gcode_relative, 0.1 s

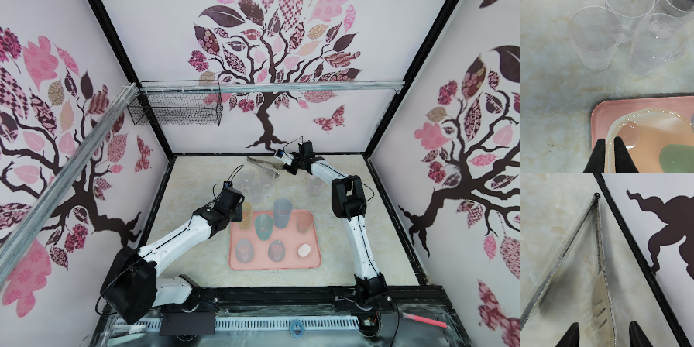R 615 -70 72, 55 57 -61, 83 -39 39, 41. L 307 166 141, 64 -7 -76, -3 -100 6, 8. Camera -138 47 896, 64 0 -77, -1 -100 -1

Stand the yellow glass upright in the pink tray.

T1 G91 G1 X2.0 Y1.2 Z-0.8 A0.0 B0.0 C0.0 S39.8
T2 G91 G1 X0.0 Y0.0 Z0.0 A0.0 B0.0 C0.0 S24.8
